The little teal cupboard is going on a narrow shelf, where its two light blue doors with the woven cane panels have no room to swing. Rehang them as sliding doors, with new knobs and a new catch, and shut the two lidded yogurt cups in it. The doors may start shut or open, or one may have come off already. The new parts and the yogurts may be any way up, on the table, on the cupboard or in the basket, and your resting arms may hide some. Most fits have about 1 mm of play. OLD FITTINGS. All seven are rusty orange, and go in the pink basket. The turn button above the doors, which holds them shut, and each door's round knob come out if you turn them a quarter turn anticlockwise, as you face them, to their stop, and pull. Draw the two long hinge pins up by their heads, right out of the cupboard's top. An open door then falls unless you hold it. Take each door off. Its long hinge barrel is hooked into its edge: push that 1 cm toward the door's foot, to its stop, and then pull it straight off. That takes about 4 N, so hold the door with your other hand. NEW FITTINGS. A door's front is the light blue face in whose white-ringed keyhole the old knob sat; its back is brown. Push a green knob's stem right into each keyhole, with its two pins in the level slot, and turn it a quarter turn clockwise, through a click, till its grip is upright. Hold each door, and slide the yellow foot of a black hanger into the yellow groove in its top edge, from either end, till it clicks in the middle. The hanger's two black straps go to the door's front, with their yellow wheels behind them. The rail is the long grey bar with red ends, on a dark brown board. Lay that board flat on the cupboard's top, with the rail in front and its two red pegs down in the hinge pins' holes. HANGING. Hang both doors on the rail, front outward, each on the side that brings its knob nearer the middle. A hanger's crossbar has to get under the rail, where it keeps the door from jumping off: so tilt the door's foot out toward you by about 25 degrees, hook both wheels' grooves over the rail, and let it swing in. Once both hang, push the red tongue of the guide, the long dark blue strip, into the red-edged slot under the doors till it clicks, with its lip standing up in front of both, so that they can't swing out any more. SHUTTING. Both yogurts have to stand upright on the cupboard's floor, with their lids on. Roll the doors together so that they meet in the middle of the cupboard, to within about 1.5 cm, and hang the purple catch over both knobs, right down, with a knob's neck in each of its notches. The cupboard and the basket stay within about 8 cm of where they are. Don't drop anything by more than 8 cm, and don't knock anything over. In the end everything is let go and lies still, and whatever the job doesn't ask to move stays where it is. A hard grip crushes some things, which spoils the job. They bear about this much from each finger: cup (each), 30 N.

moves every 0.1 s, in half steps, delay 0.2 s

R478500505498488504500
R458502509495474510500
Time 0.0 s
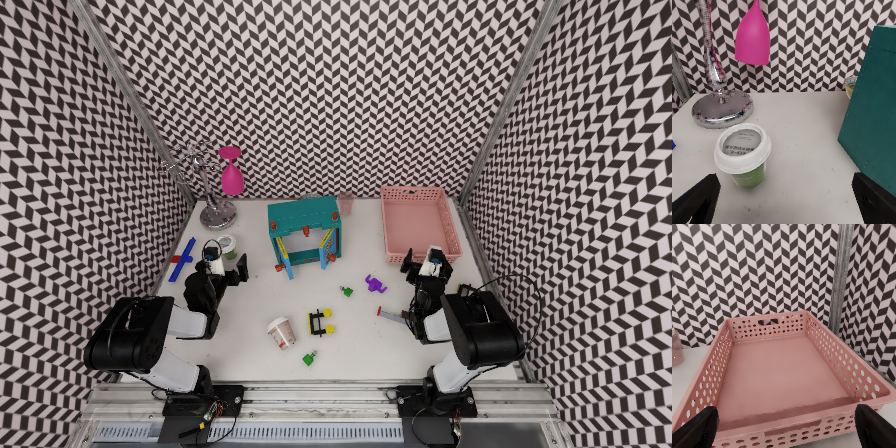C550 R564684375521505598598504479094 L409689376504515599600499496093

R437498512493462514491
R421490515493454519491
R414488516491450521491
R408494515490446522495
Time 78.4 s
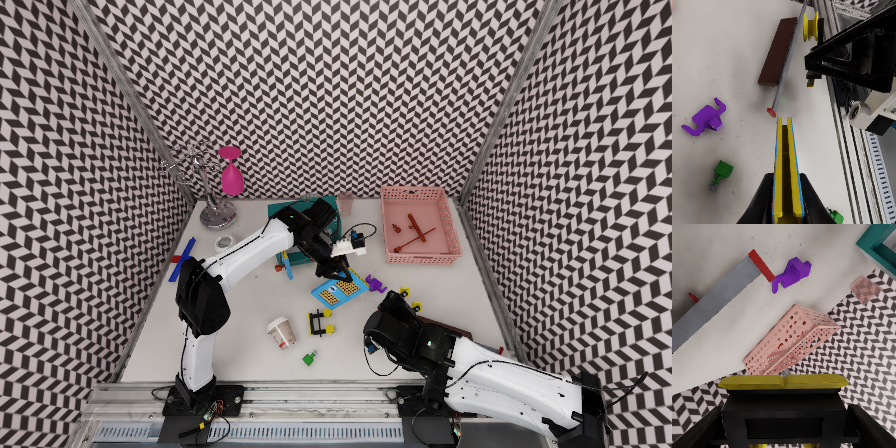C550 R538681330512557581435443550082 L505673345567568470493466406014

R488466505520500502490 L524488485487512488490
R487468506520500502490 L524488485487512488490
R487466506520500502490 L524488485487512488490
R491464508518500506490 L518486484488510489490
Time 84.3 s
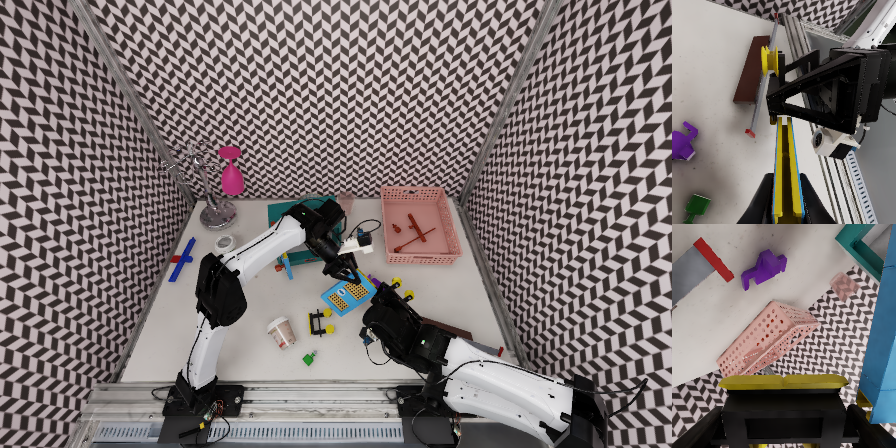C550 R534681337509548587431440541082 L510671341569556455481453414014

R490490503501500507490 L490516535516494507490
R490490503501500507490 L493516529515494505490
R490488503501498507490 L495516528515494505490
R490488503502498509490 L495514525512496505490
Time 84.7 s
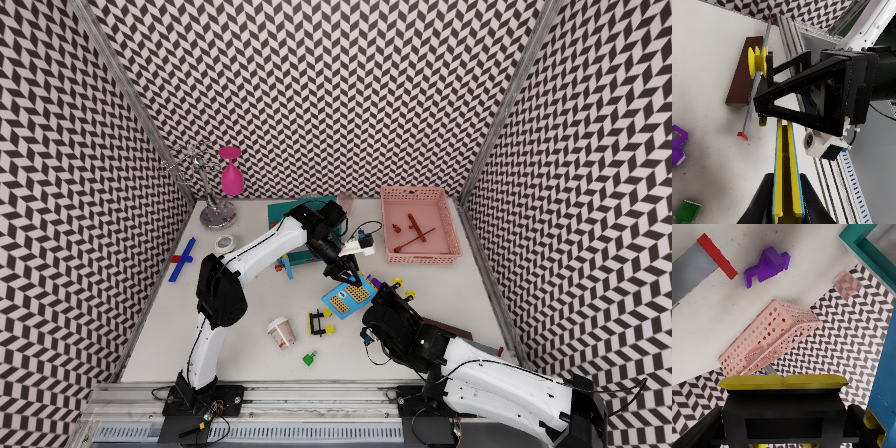C550 R535681337510548587431441541082 L511671340569556454480453414014

R491490502502498506490 L492514518509496508490
R491492502 L494510508504498507490
R494496502 L497506503
R496496501 L499504498
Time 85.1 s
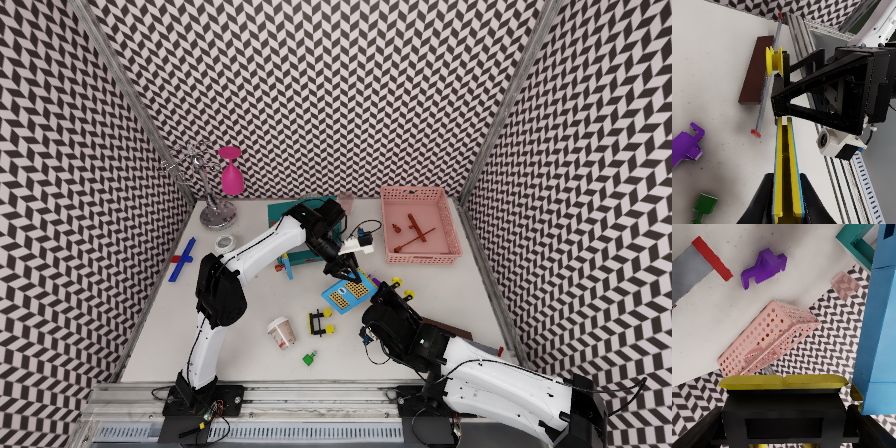C550 R534680338509548587431440541082 L510672343569559458482457411014

L497504497
L499504496
L499504496
L500504497
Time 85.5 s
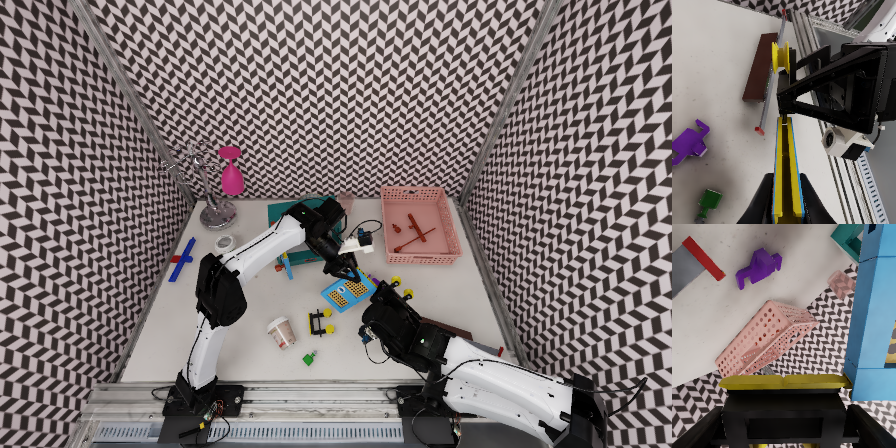C550 R533679338509548587432439540082 L510672344568560459483459411014

hold
hold
hold
R502502496
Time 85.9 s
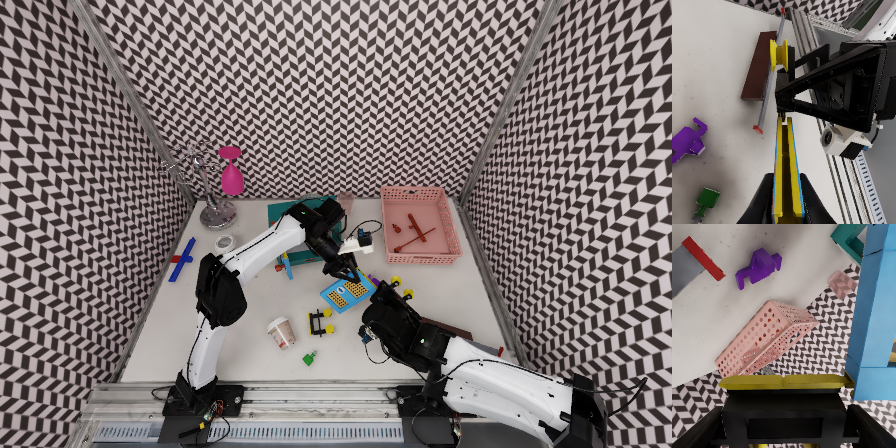C550 R533679338509548587432439540082 L510672343568561459483458411014

R503502492501502502490
R505502493
R505504493
R509504495
R510502497
R510502497
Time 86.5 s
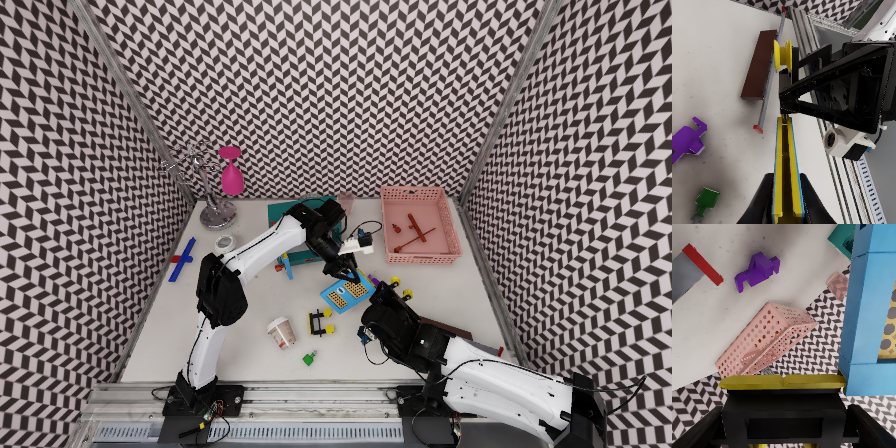C550 R533680338508548587433437540082 L510673343568561458484457411014

R510502497
R509502498
R507502499
R504502499
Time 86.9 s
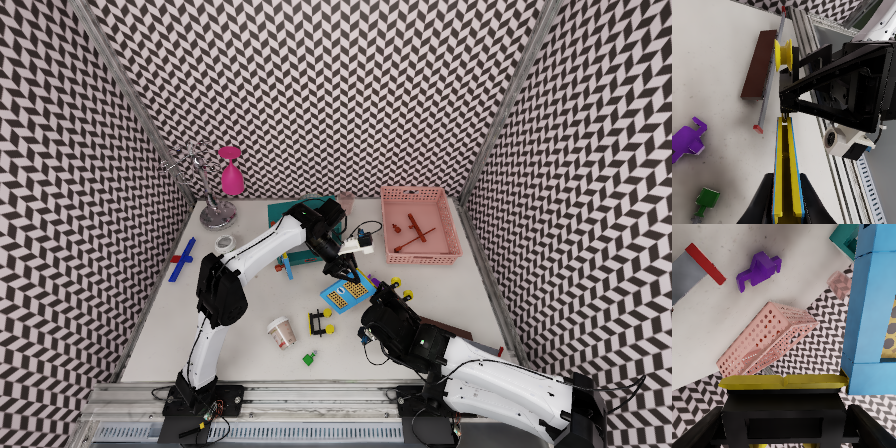C550 R533680337508548587433438541082 L510673343568561458484457411014

hold
hold
hold
hold
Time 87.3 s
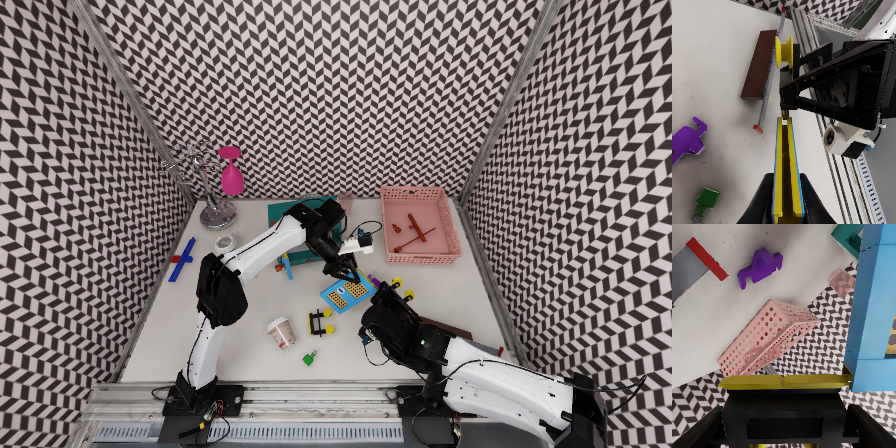C550 R534679337509547588433438541082 L510673343568561458484457411014

hold
hold
hold
hold
hold
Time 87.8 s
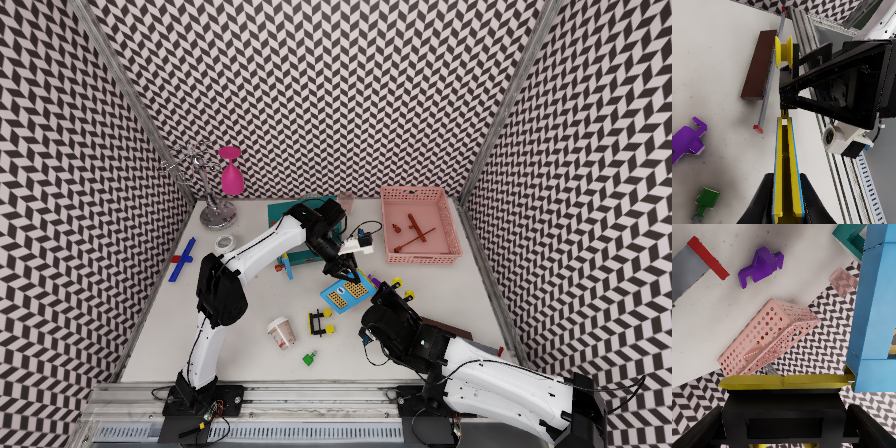C550 R534680337510547588433438541082 L510673343568561458484457411014

hold
R497502500
R497504500497498500490
R497504500
R497504500
R497504500
R497504500
R497504500
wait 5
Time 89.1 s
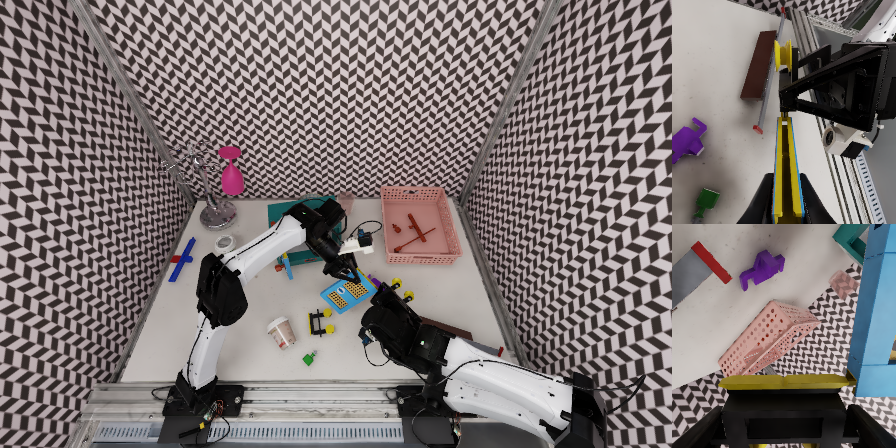C550 R534680337509548587433438541082 L510673343568560458483457411014

hold
R503498500
R503494500
R502496499
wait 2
R501496502
R501496502
R500496500
R500496500
R500496500
R501494502
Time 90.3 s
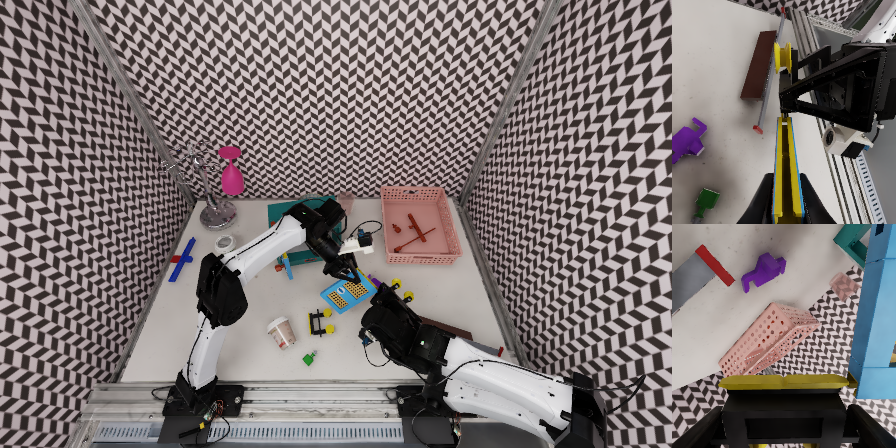C550 R534681337509549587432439541082 L510673343568560458483457411014

R498494501
R498494501
R498494501
R498494501
R498496501
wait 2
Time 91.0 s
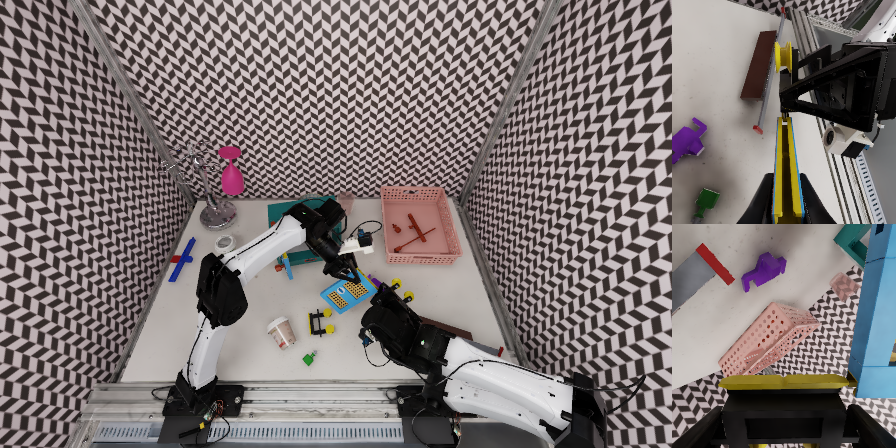C550 R533680337509549587432439541082 L510673343568560458483457411014

hold
R497496503501502502490
R493492504
R491490505
R492490506
R491488508
R491490508
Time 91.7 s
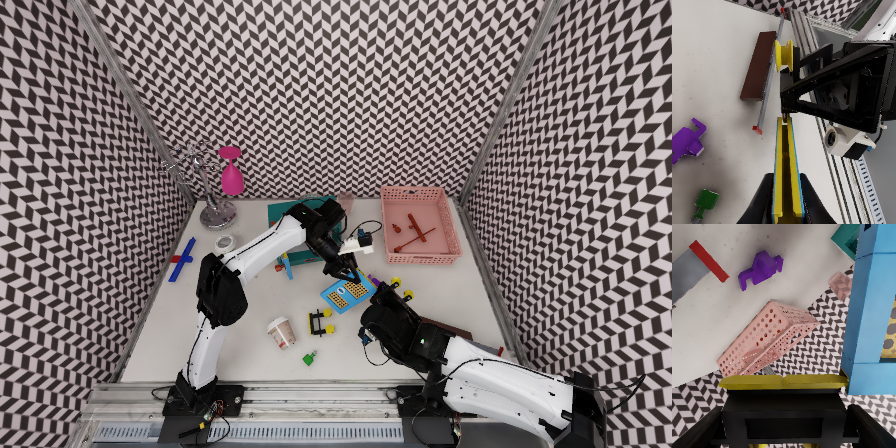C550 R533679337509549587432439541082 L510673343568560458483457411014

R494494505
R495496504
R497498503
R497498503
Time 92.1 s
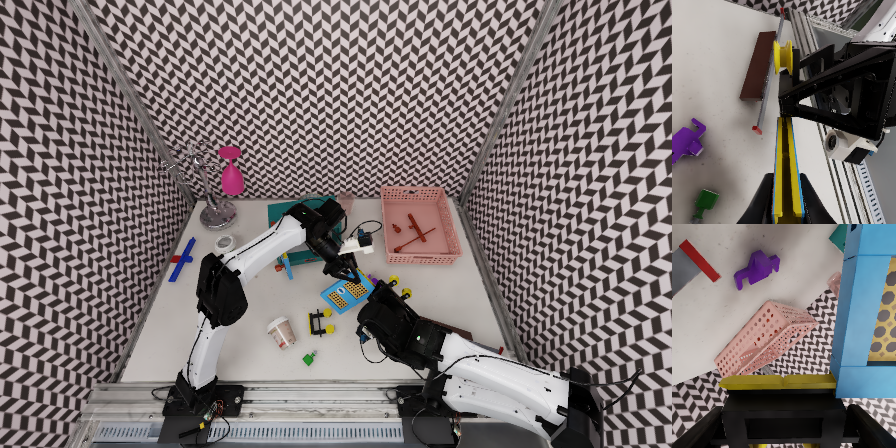C550 R532678338509549587432440541082 L510672343568560458483457411014

R497498503
hold
hold
hold
hold
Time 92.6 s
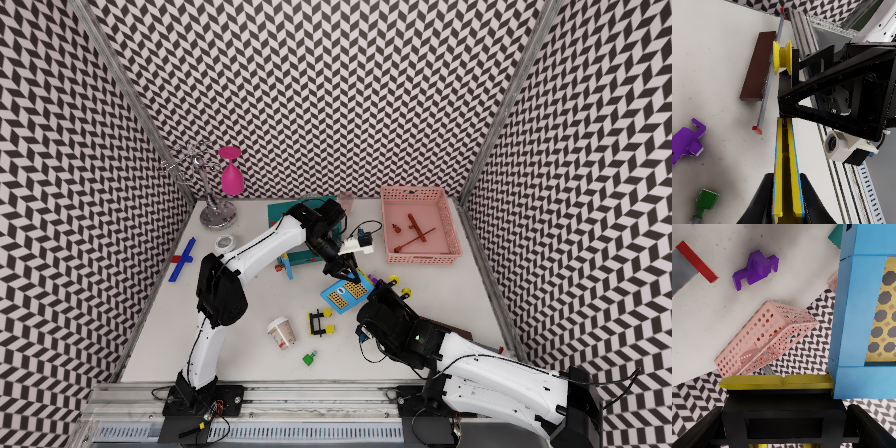C550 R532678338510549587432439542082 L510672343568560458483457411014

hold
hold
hold
R495492504506500508490
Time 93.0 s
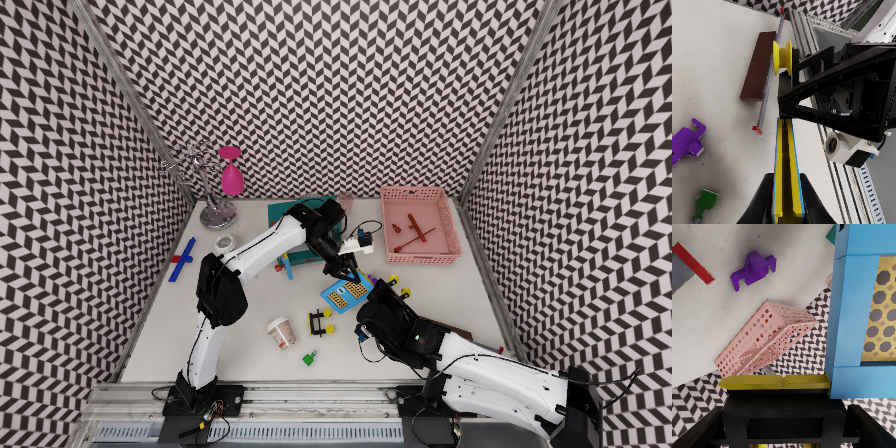C550 R531678338509548587433438542082 L510672343568560458483457411014

R490484506510500515490
R484478509513500518490
R481476511511500517490
R475474514509500513490
R472472516506500510490 L497504503
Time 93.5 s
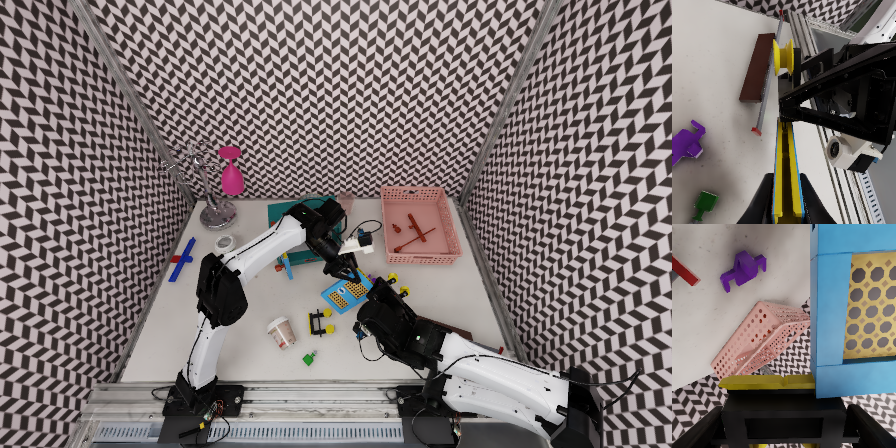C550 R530676339507546588436434540082 L510672343569559458483457411014

R464462520506500510490
R463458521505498512490
R460454521506498513490
R460454521506498513490
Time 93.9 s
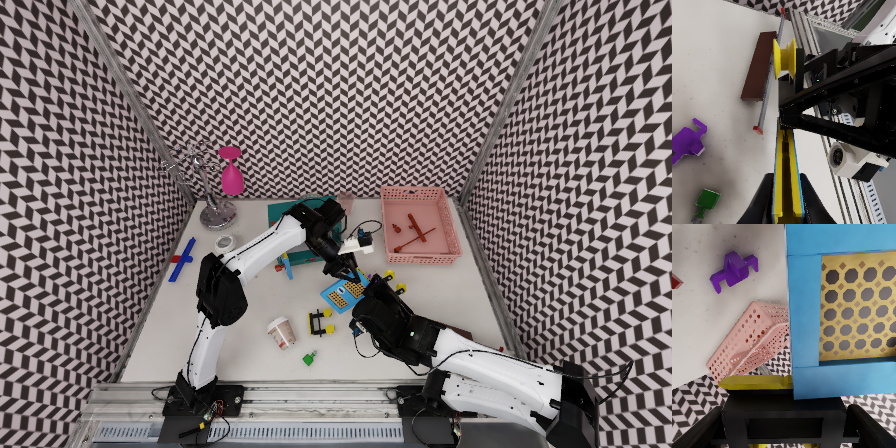C550 R528675341508546588435435540082 L510673344568560458483457411014

R459452522507498515490
R459450522509498516490
R467458517507498518490
R475464514507498518490
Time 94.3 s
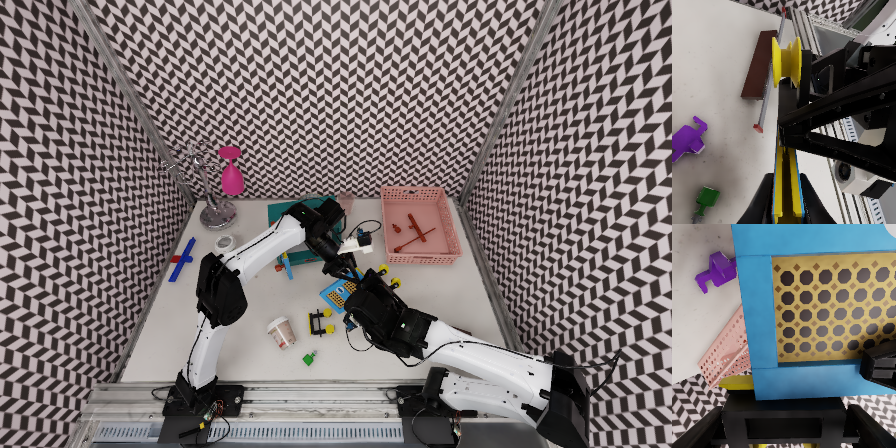C550 R524672343509546588434436540082 L509673344568560458484457411014

R479470510507498518490
R479470510507498518490
R479470510507498518490
R479470510507498518490
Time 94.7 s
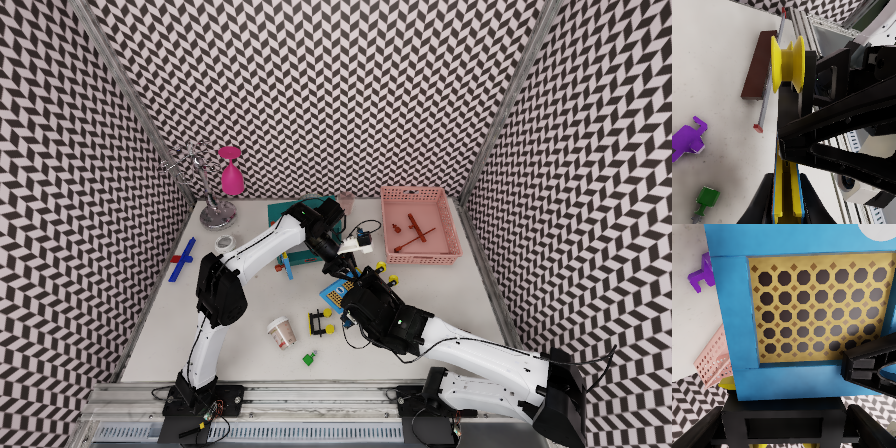C550 R523670344509546588434436540082 L509672344568560458484457411014

R481472508507500518490
R481474508507500518490
R482476507507500518490
R482476507507500518490
R482476507507500518490
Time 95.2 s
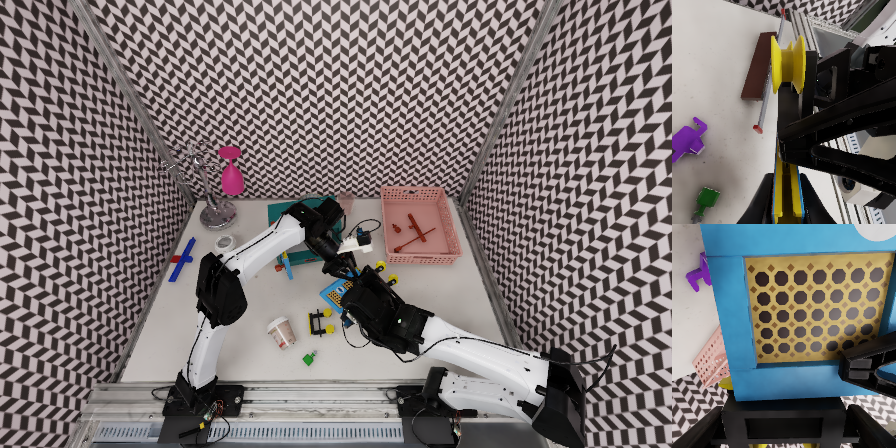C550 R522670344509546588434437540082 L509672344568560458484457411014

R484478506507500518490
R484478506507500518490 L503504500
R487480506507500518490 L503504500
R487482506507500518490 L503506500
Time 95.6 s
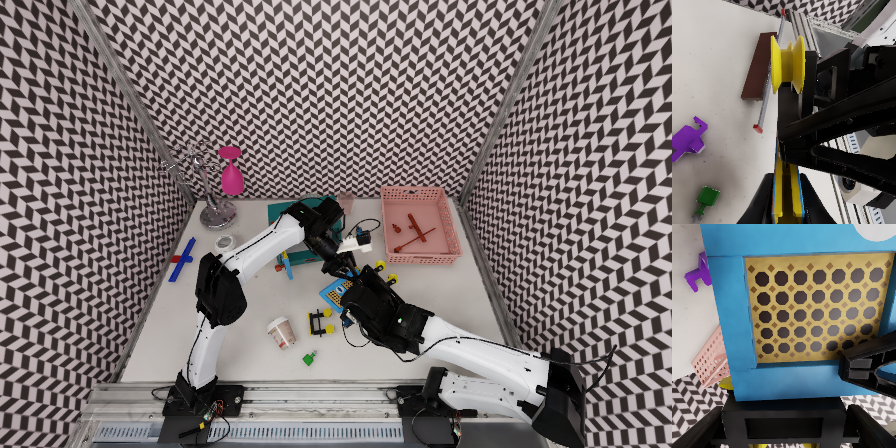C550 R522670344508546588434437540082 L509672344568560458484457411014

R487482506506500516490 L503506500
R488482505507502515490 L506506500
R490482506507502515490 L506506500
R490482506507502515490 L506506500
R490482506507502515490 L506508500
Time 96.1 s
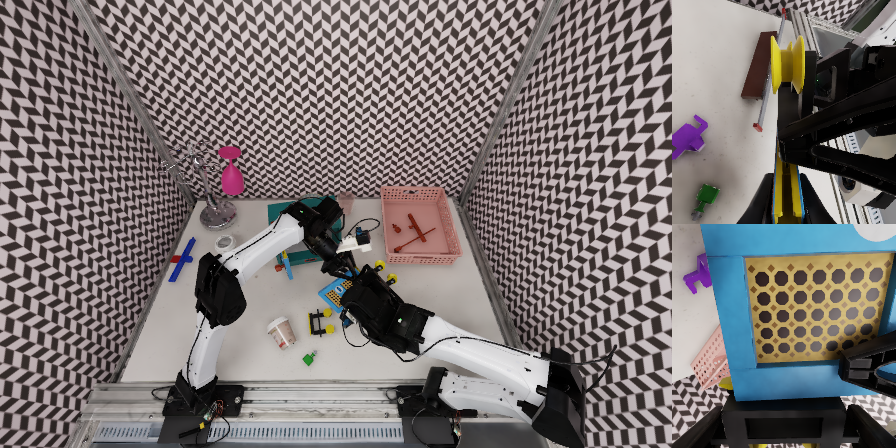C550 R522669344508546588434436539082 L509671344568560459484457411014

R490482506507502515490 L506508500
R490484506506502513490 L506508500
R490484506508502512490 L507508499
R491484505506502510490 L508510501
R491486505506502510490 L508512501
R491486505506502510490 L508510501
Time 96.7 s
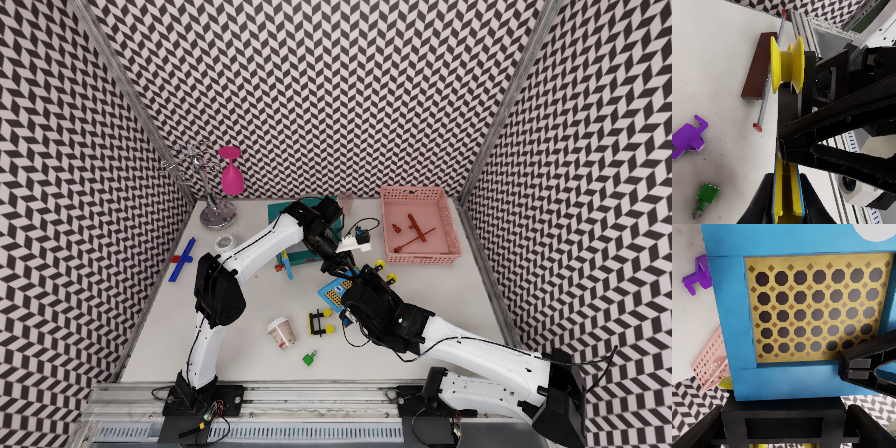C550 R521669344507546588435435539082 L508671344568560459485457411014

R491486505506500510490 L508512501
R491486505506500510490 L508512501
R491488505506500508490 L508512501
R492488506506500508490 L508514501
R492488506505500506490 L507516499
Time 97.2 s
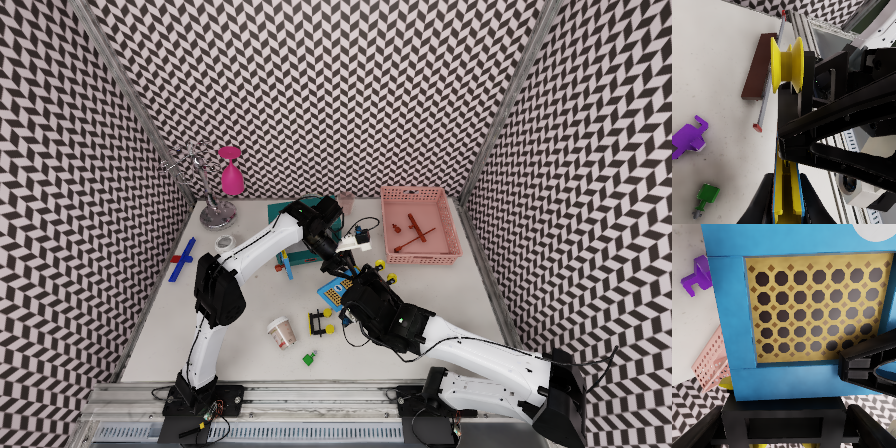C550 R521669344507546588436434540082 L508670344569560459485457411014

R491488505505500506490 L507516499
R491490505505500506490 L507516499
R491490505505500506490 L507516499
R491490505505500506490 L507518499
R491490505505500506490 L507518499
R491490505505500506490 L507518499
R491490505505500506490 L507518499
R488488508505500506490 L507518499
R485486510505500506490 L507518499
R482482513504500505490 L507520499
R479480515504500505490 L507520499
R475478516505500506490 L507522499
R473478518504500507490 L509526498
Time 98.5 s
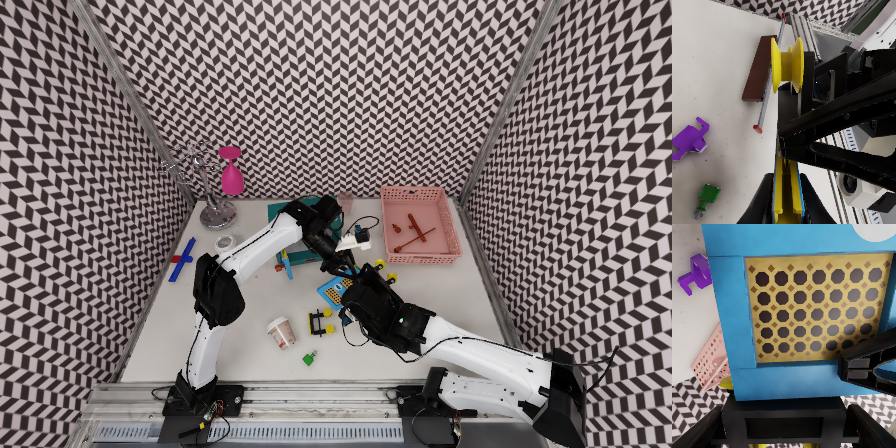C550 R521668344507546589437433539082 L508669344569559459484457411014

R476482515505500509490 L510528497
R478484514505498509490 L512530495
R479488513505498509490 L512532495
R479488513505498509490 L513532494
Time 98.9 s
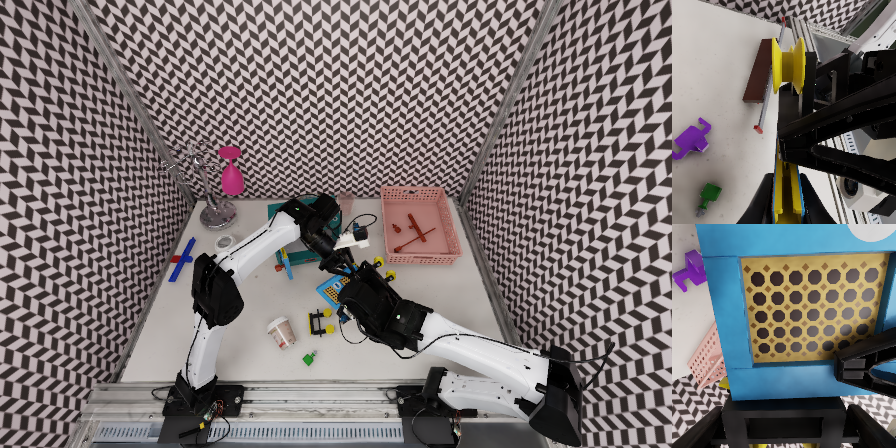C550 R520666345508546589436434540082 L508668345570559460485458411014

R479488513505498509490 L513532494
R479488513505498509490 L512532495
R481488511505498509490 L513532494
R481488511505498509490 L512532495
R481488511505498509490 L512532495
R481488511505498509490 L513532494
R481490511503498510490 L513532494
R482490510503498510490 L513532494
R482490510503498510490 L513532494
R482490510505498509490 L512532495
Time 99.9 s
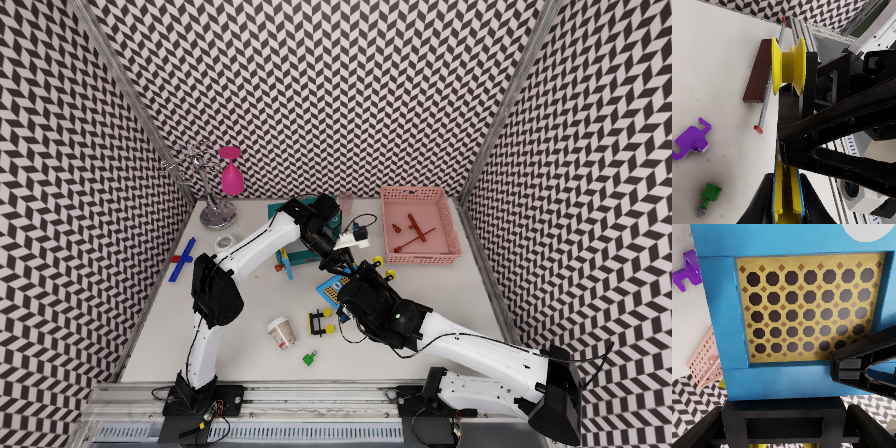C550 R520666345508546589436434539082 L508668345570559460484458411014

R482490510505498509490 L513532494
R482490510503498510490 L513532494
R482490510503498510490 L513532494
R482492510503498510490 L512532495
R484492509503498510490 L512532495
R485492510503500510490 L513532494
R485492510503498510490 L513532494
R485494510503500510490 L513532494
R487494509503498510490 L513532494
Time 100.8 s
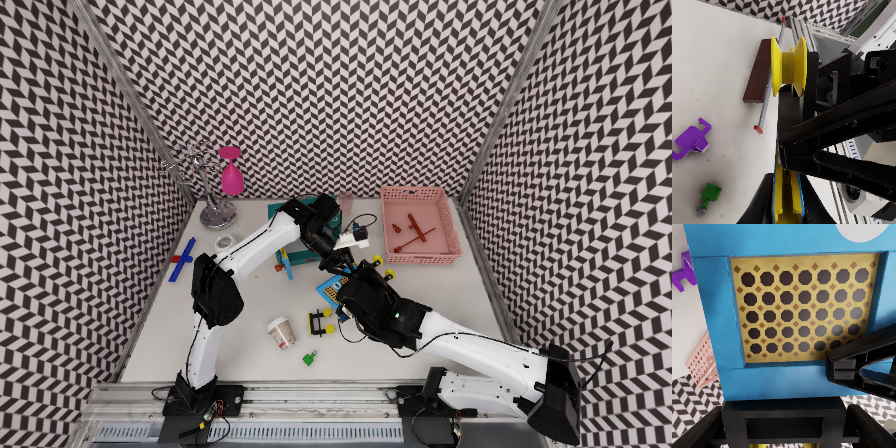C550 R520665346508545589436434539082 L508668345570559460484458411014

R487494509505500509490 L513532494
R487494509505500509490 L513532494
R488494508505500509490 L513532494
R488494508505500509490 L513532494
R488494508505500509490 L513532494
R488494508505500509490 L513532494
R488494508505500509490 L513532494
R490494506505500509490 L513530494
R490494506505498509490 L513530494
R490494506505498509490 L513530494
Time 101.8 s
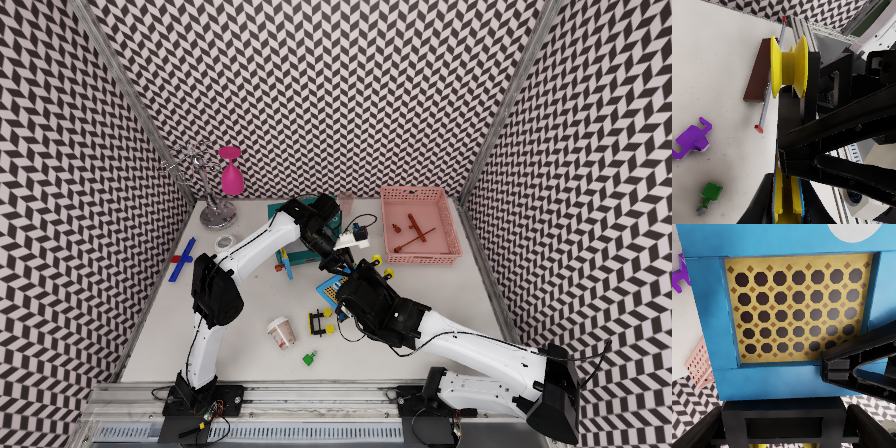C550 R519665346508545589436434539082 L508668345570559460485458411014

R490494506505498509490 L513530494
R490494506505500509490 L513530494
R491496505505500509490 L513530494
R491496505505500509490 L513530494
R491496505505500509490 L513530494
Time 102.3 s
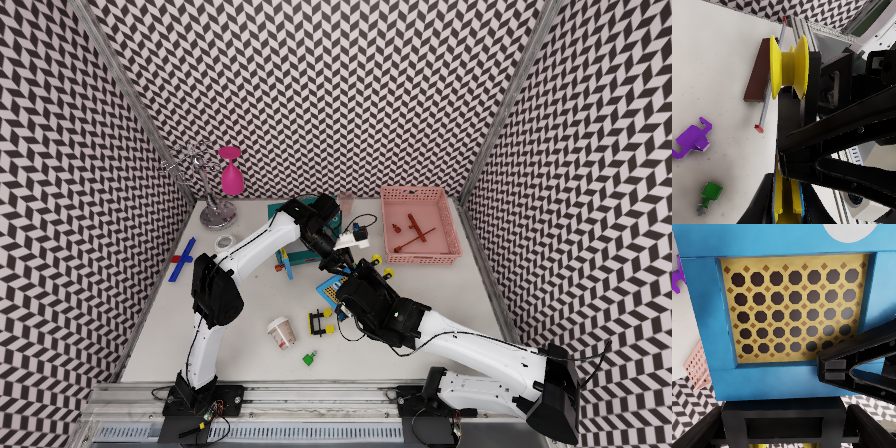C550 R519665346507545589436434539082 L508668345570559460485458411014

R491496505505500509490 L513530494
R491496505505500509490 L513530494
R487492506504498505490 L513530494
R485488507503496500490 L515530493
R485488507 L515530493
R485488507 L515530493
R487490506 L515530493
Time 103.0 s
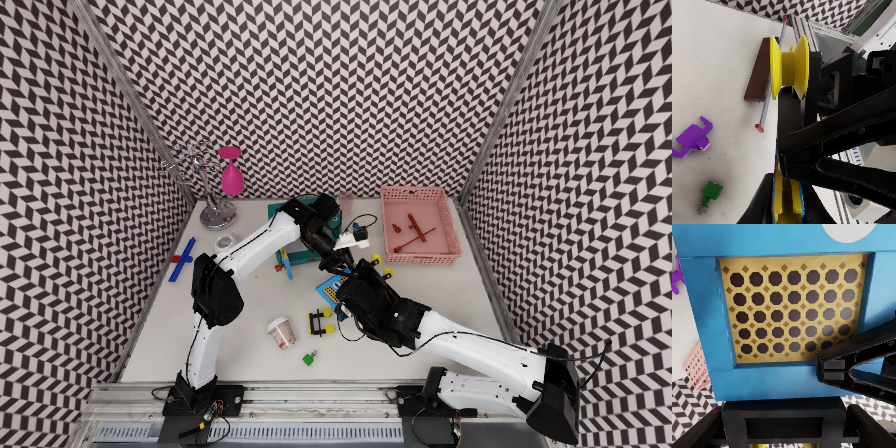C550 R519665346507545589436433539082 L507669345570560460485458410014

R487490506 L515530493
R488490505 L515528493
R490490503 L515528493
R491490502 L513528491
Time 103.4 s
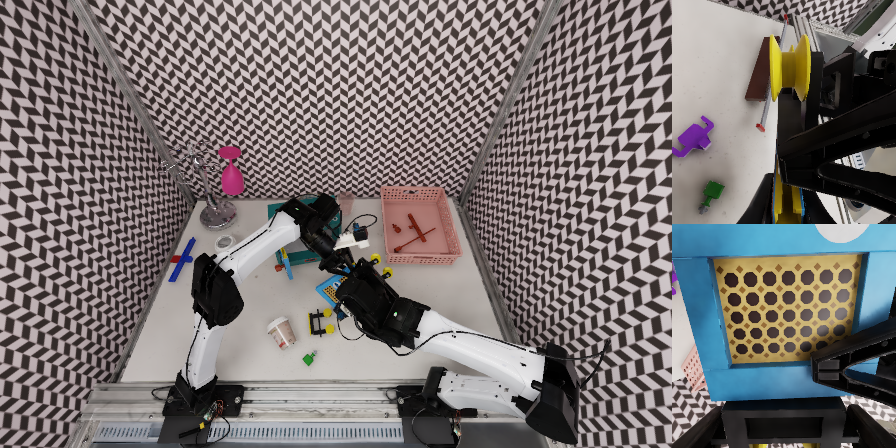C550 R518665347507544589436433538082 L507669345570560461485459410014

R493492501 L515528490
R496494501 L515528490
R497494500 L515528490
R497494500 L513528491
